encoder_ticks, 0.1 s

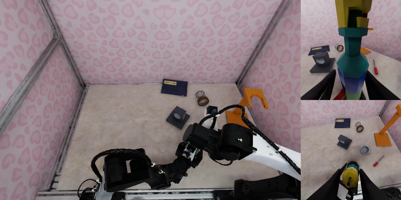R joints 67 75 82 -80 43 70, 204 -127 279, 70 -8 -71, -16 -99 -5, 44. L joints -77 112 42 69 -38 -1, 205 -127 150, 77 -63 -4, -63 -78 1, 65. Camera -108 85 871, 63 -1 -78, -1 -100 0
2807,2899,2978,1136,2534,2843,44,1169,3323,2521,2831,1620,2038,65

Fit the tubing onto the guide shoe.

2808,2888,2976,1136,2534,2788,44,1171,3323,2512,2841,1639,2038,66
